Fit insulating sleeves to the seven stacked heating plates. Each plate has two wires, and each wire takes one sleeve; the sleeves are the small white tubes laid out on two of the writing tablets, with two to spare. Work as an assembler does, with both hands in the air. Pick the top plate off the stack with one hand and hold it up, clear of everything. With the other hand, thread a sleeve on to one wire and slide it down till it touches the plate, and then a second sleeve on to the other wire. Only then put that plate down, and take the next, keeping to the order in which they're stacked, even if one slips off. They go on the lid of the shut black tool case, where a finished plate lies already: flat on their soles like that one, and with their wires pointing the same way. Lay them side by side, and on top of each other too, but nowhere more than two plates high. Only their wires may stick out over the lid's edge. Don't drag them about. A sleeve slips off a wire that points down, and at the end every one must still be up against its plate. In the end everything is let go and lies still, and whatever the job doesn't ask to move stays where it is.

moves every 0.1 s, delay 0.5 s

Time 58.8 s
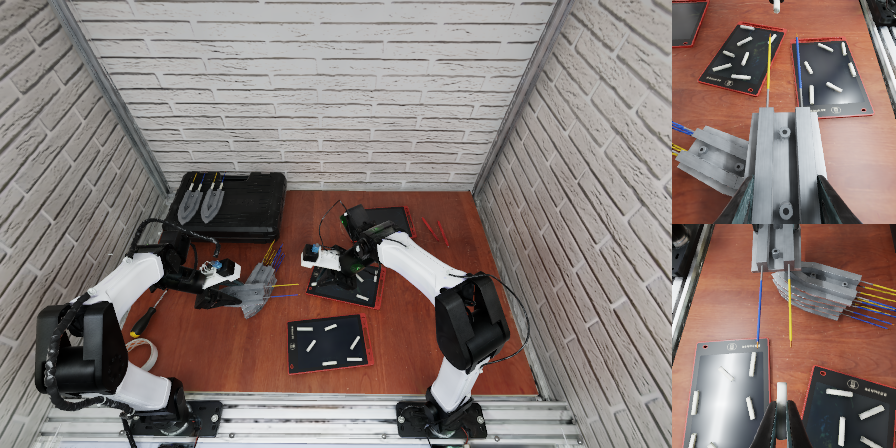C551 R490689353433574493495504600005 L442693350579561506507501400042

R494488501503498503496
R495491500502499503496
R498496498
R498496498
R499497498
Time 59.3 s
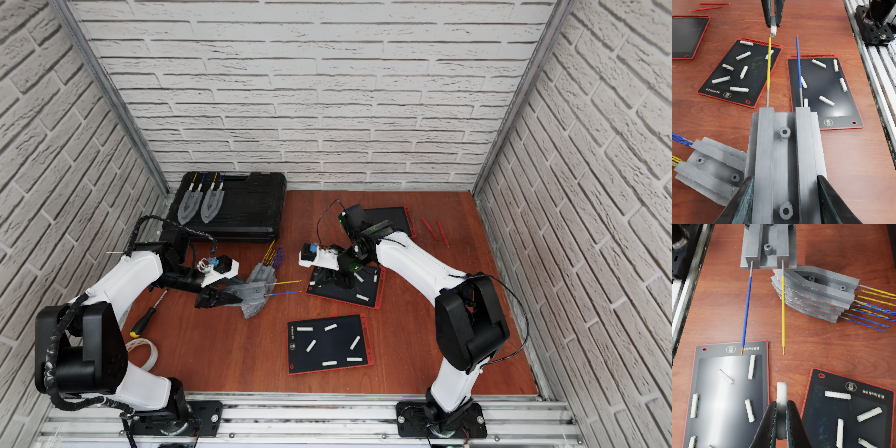C551 R489687354432573494495503600005 L443691348582557505507498400042

R499497497
R500498498
R500498498
R501498498
R501499498
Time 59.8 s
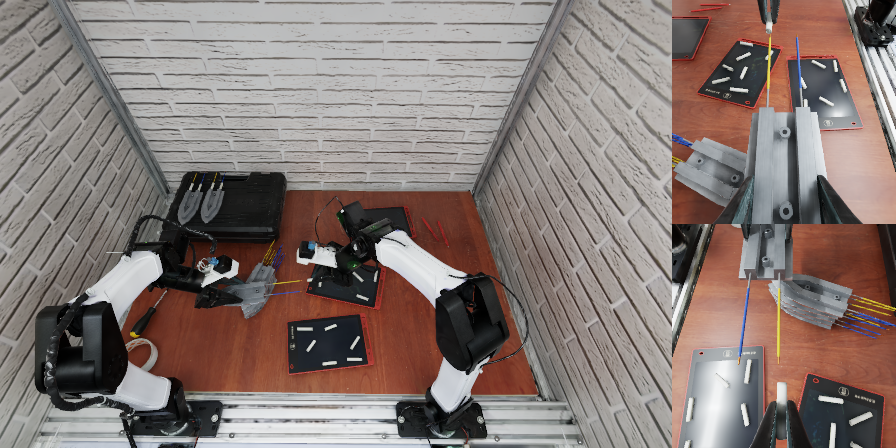C551 R488686355431572495494501600005 L443691348582557505507498400042

R501501498
R501502499
hold
hold
hold
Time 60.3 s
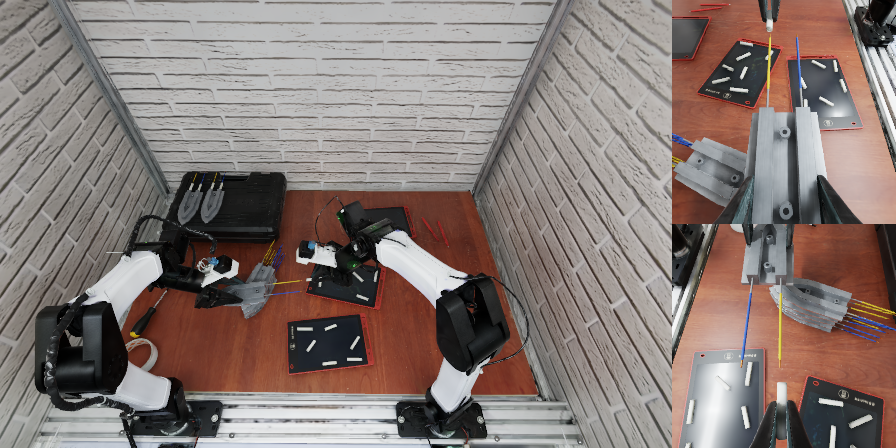C551 R488685354430571495494501600005 L443691348582557505507498400042

hold
R498500501
R495500501
R492499501
R491499502
R493499503
R495499505
R497499506
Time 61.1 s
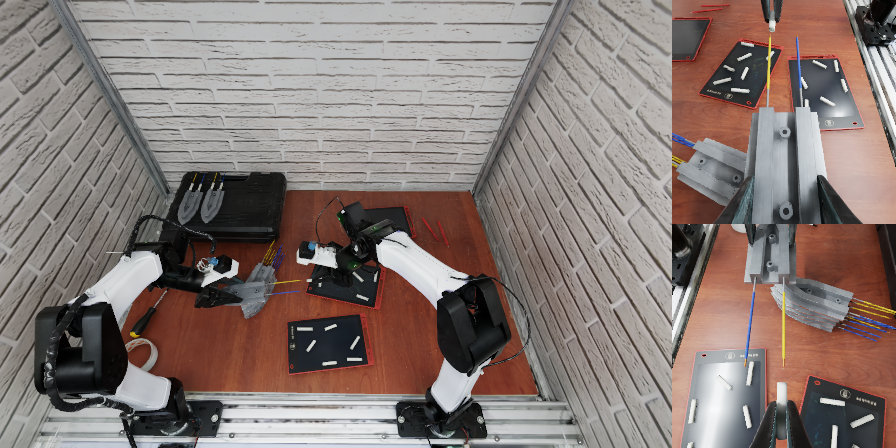C551 R488685354430572495494501600005 L443691349582557505507499400042

R497499507
R498499507
R498499507
R498501506
R499504504
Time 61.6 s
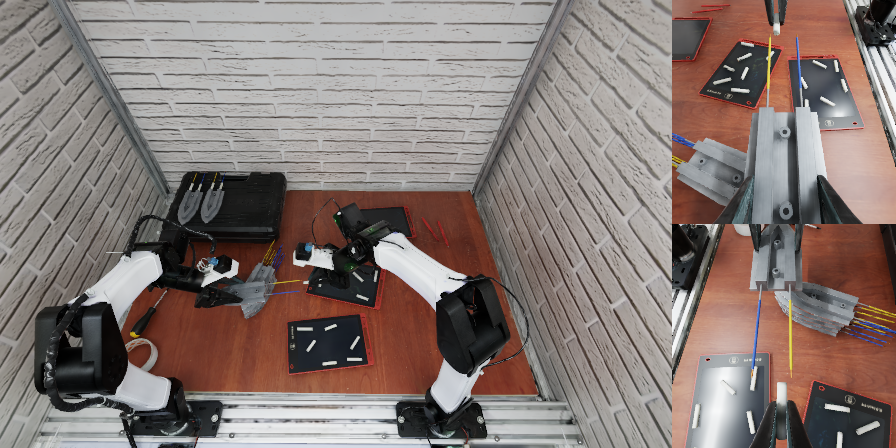C551 R486685352430571494493502600005 L443691349582557505507499400042

R500506502
R501504502
R501502501
hold
hold
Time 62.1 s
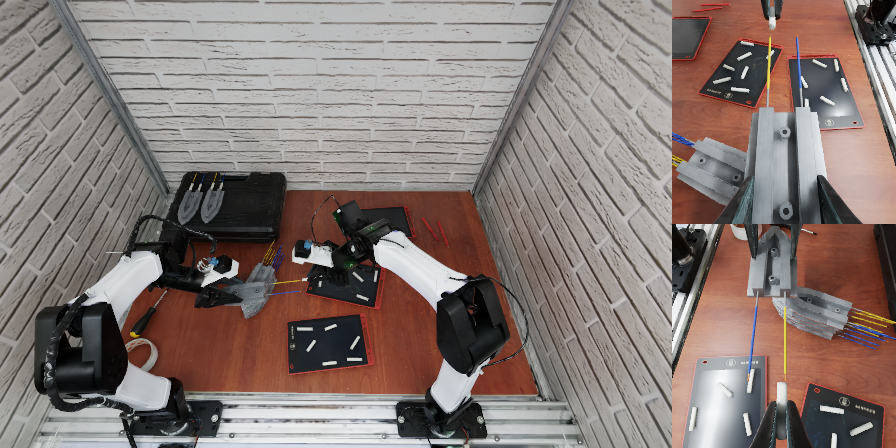C551 R485684354429571495493501600005 L443691349582557505507499400042

R497500500
R494501500
R493501500
R495500501
R498499502
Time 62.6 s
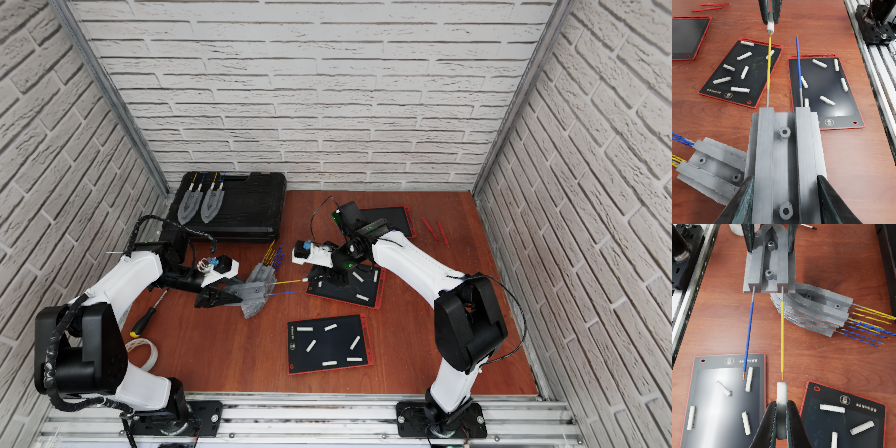C551 R485685354430572495494501600005 L443691349582557505507499400042

R499499502
hold
hold
hold
R487501499
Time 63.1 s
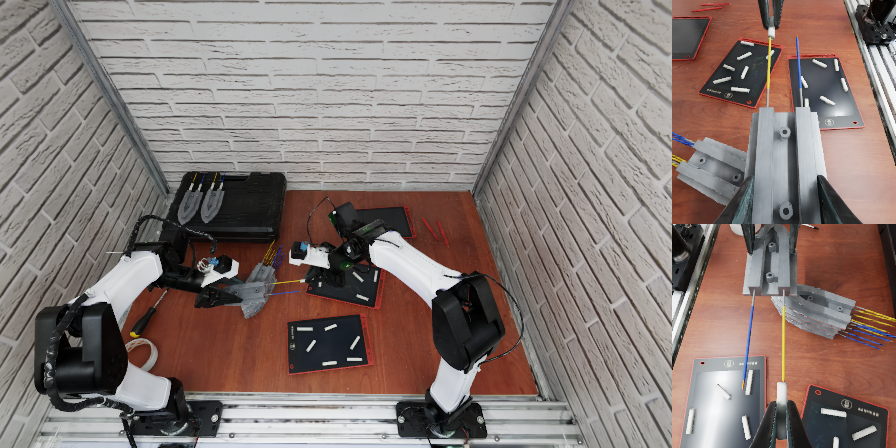C551 R484685354431572495494501600005 L443691349582557505507499400042

R473503498
R463504497
R462504498
R469502501
R478500501
R482499501
R485500501
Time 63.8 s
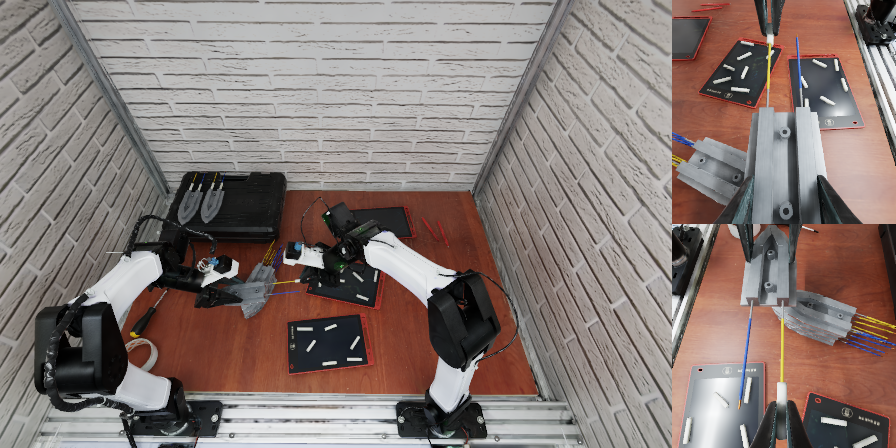C551 R477686353431572494492501600005 L443691349582557505507499400042

R485500500
R487501500
R489501501
R489500501
R489500501
